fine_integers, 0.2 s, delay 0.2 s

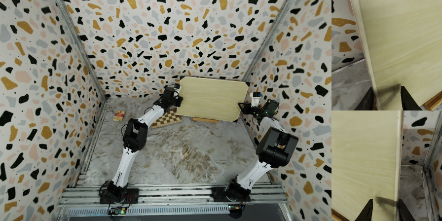R 500 -472 202, 90 26 -36, 20 -96 -18, 36. L 578 -55 180, 70 -58 -42, -57 -81 17, 37. Camera -117 75 888, 63 -3 -77, -2 -100 2
49990,-47193,20203,-23868,-994,-15928,3607,57788,-5473,18003,22459,-5763,13332,3661

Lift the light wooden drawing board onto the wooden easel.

46859,-50232,19609,-24151,-625,-15478,3686,56459,-955,19374,22531,-5572,13473,3700
